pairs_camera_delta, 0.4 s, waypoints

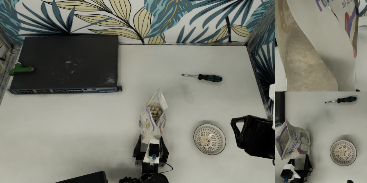R 240 75 472, -15 -20 97, 96 20 19, 55. L 48 172 775, 6 -82 57, 99 10 3, 72. Camera 818, 0 -47 -88

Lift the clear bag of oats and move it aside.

R: position x=+0 y=-1 z=+0 rotation rx=+0.6 ry=+0.3 rz=-0.1 grip=-1 | L: position x=+2 y=-19 z=-35 rotation rx=+0.8 ry=+2.3 rz=-1.1 grip=-41
